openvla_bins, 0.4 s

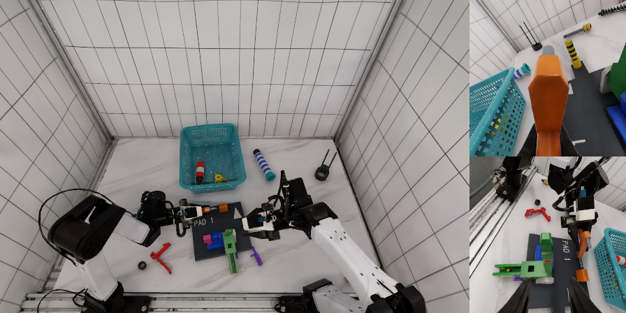R 33 211 724, -87 31 39, -17 -92 35, 38. L -104 194 877, 92 -9 38, 18 96 -20, 16. Camera 886, 0 -65 -76

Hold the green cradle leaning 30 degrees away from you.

128 128 128 128 129 128 106 128 128 128 128 128 128 0
